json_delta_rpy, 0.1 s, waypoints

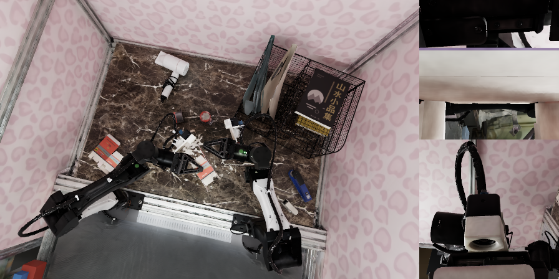R 271 -40 285, -1 100 3, 7 3 -100, 96. L 190 -29 281, -7 -100 -3, -11 -2 99, 81. Camera 159 -73 1068, 17 4 -98, 20 -98 0

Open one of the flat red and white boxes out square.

{"right": {"position": {"x": 7.8, "y": -27.5, "z": 2.3}, "rotation": {"roll": 1.3, "pitch": -1.8, "yaw": -7.0}}, "left": {"position": {"x": 5.5, "y": 22.1, "z": -7.9}, "rotation": {"roll": 0.4, "pitch": 0.5, "yaw": 0.0}, "grip": 0.73}}
